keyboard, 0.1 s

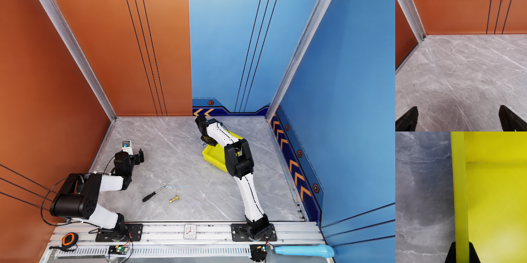R 93 820 604, 25 92 31, 81 -2 -59, 9. L -378 781 514, -19 34 92, 98 9 17, 94. Camera 878, 0 76 65, 100 0 0

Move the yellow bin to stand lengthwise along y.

R> a1 r11 s1 q1 x7 L> d4 f1 s3 k3 e1 x5
